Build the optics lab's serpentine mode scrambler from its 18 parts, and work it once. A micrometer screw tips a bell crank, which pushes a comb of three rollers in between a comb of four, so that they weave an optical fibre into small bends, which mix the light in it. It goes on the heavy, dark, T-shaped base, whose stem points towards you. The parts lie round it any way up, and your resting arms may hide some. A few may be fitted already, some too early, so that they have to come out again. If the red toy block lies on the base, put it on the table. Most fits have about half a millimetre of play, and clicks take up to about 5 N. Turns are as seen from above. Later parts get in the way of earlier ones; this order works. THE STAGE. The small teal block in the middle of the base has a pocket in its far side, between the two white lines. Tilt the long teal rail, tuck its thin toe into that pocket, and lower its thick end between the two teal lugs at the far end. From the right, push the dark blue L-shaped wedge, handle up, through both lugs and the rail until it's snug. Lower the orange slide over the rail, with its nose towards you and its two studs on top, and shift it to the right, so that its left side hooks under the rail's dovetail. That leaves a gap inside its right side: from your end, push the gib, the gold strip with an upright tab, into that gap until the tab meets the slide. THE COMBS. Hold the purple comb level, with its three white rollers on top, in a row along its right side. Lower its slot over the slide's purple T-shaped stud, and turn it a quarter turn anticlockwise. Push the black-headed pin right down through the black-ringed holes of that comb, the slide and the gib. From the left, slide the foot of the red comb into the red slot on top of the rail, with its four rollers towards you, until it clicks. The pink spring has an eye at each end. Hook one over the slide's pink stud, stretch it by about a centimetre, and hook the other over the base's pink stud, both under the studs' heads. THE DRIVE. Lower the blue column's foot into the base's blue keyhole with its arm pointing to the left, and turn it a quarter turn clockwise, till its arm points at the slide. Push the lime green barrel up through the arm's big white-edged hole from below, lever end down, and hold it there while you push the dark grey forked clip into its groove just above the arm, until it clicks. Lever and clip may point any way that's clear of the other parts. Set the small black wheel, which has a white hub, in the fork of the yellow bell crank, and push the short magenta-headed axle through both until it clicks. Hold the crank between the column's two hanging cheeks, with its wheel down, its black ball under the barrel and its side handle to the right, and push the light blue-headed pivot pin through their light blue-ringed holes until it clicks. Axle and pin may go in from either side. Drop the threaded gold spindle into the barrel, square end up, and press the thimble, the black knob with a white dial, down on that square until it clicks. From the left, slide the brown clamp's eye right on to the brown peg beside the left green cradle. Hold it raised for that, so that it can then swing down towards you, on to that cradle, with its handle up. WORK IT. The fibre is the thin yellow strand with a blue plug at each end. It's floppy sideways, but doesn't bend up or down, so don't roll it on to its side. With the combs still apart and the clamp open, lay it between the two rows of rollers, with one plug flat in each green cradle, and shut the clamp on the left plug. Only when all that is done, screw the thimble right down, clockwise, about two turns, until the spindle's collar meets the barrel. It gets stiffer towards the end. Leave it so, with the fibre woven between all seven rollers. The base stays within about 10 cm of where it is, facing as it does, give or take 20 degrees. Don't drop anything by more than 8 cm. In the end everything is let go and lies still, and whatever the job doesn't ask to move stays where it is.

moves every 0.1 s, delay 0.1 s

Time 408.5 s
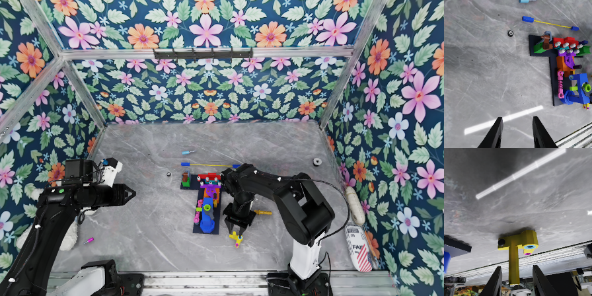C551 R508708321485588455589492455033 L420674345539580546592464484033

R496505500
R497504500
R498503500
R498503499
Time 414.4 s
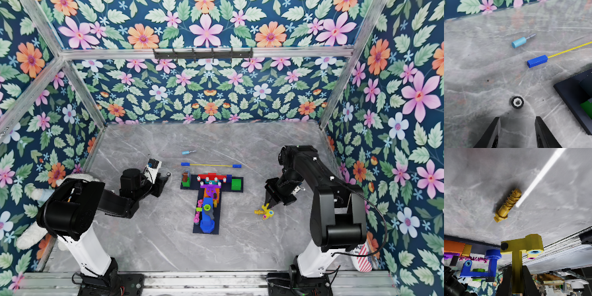C551 R537694341458588477549501413011 L435710384539550577588502453038

L504510513500505499500
L507507509500505499500
L507503507501504499500
L507502506501503499500
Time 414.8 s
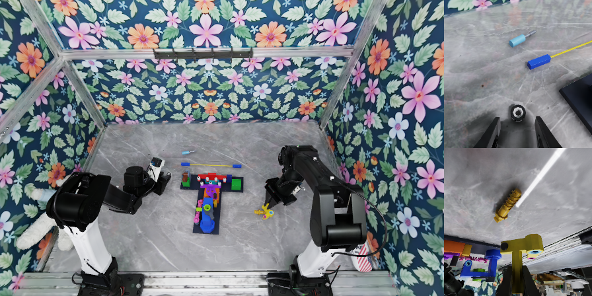C551 R537694341458588477549501413011 L436713388542550575587502450038

L507501504
L506502503
L506503504
L507503505
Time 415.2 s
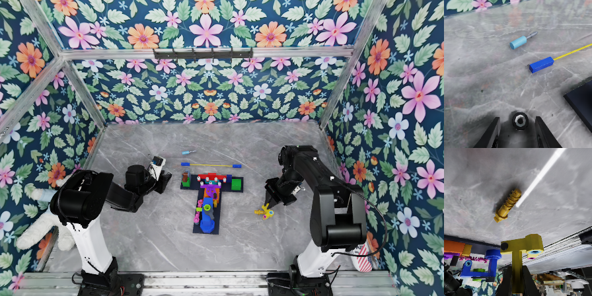C551 R537694341458588477549501413011 L437714390542550576587503450038

L506504505
L504503502
L502501501
L502500499
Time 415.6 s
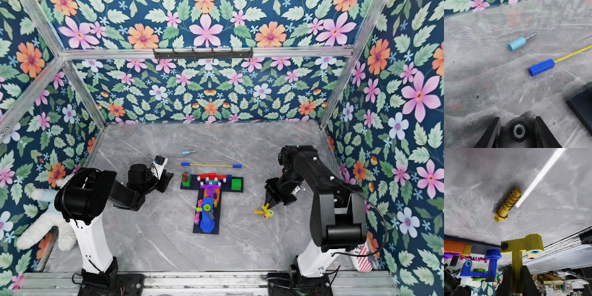C551 R537694341458588477549501413011 L438715392543550575586503449038

L502500499
L502500499
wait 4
L501500499499500499470
L501500499499500499470
L501500499499500499485
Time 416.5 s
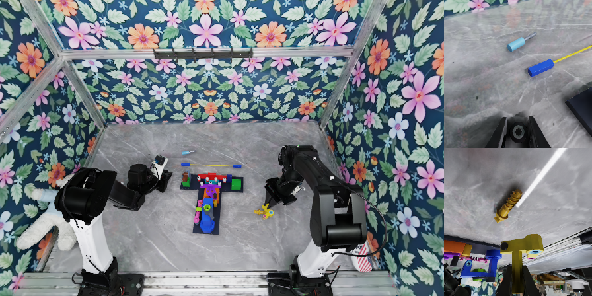C551 R537694341458588477549501413011 L438715392543549575586502449017

L500500499499500499493
L500500499499500499493
L500501499500500500493
hold
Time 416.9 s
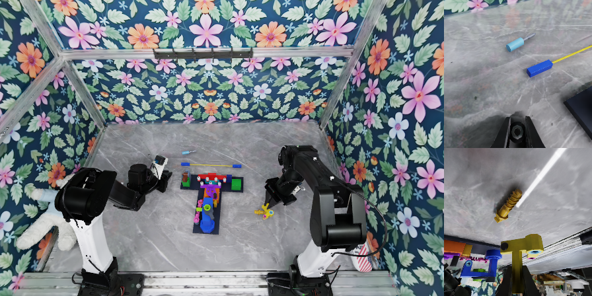C551 R537694341458588477549501413011 L439715392544549575586502449017

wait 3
L500488500
L500477500
L504463497
L509451495501501500490
L512450494501502499490
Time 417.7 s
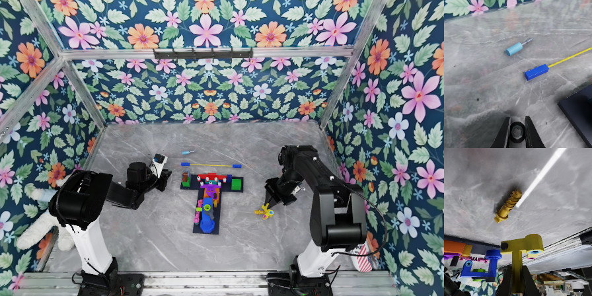C551 R537694341458588477549501413011 L440707391545549575585502448017

L514456491
L514463487498501500490
L516464484497502501490
L510473489
